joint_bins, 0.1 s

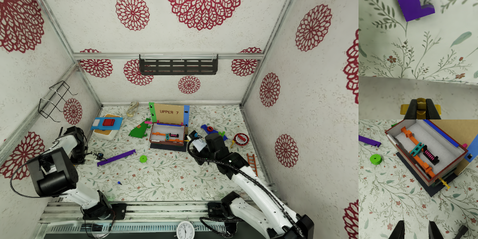R joints 29 53 47 -37 -12 -9, 232 -132 211, 55 54 -64, 70 -71 1, 25. L joints 28 94 59 -49 -20 112, 238 498 69, -6 37 -93, -99 -11 2, 10. Camera -130 -64 879, 64 0 -77, -1 -100 0

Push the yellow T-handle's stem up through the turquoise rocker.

128 128 128 128 128 128 67 128 126 135 118 128 128 0
